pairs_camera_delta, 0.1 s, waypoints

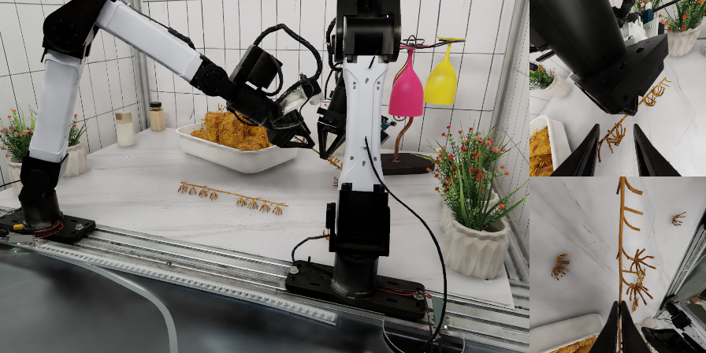R 133 -51 863, -33 93 16, -47 -1 -88, 3. L 91 -84 860, 79 42 46, 11 64 -76, 41. Camera 385, -1 -93 -37

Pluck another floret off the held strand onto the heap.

R: position x=+0 y=+0 z=+0 rotation rx=+0.1 ry=-0.5 rz=-0.2 grip=-3 | L: rotation rx=-0.2 ry=+0.6 rz=+0.0 grip=-41
